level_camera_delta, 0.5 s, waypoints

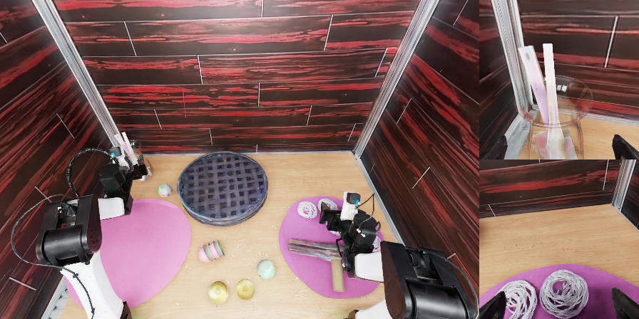R 325 697 446, 3 26 96, 99 9 -6, 94. L -453 626 628, -21 9 97, 98 0 21, 93. Camera 796, -2 71 70, 100 3 0

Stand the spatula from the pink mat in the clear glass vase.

R500500500 L496535499500499500501
